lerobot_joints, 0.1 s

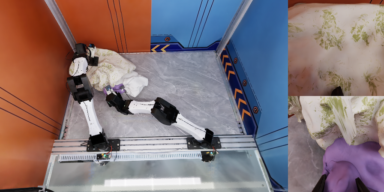R joints 67 153 116 6 29 16, 342 290 35, 75 52 -42, 57 -82 0, 34. L joints 14 137 120 -37 16 19, 597 408 94, 63 -12 -77, -19 -98 0, 0. Camera -187 43 955, 48 1 -88, -2 -100 -2
{"right_j1.pos": 67.0, "right_j2.pos": 152.7, "right_j3.pos": 116.4, "right_j4.pos": 6.3, "right_j5.pos": 28.9, "right_j6.pos": 15.8, "right_grip.pos": 36, "left_j1.pos": 14.0, "left_j2.pos": 137.1, "left_j3.pos": 120.1, "left_j4.pos": -36.7, "left_j5.pos": 16.5, "left_j6.pos": 19.4, "left_grip.pos": 0}

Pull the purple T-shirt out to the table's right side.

{"right_j1.pos": 66.8, "right_j2.pos": 152.8, "right_j3.pos": 115.8, "right_j4.pos": 5.6, "right_j5.pos": 28.4, "right_j6.pos": 16.1, "right_grip.pos": 0, "left_j1.pos": 14.1, "left_j2.pos": 136.9, "left_j3.pos": 120.4, "left_j4.pos": -36.7, "left_j5.pos": 17.9, "left_j6.pos": 20.0, "left_grip.pos": 0}
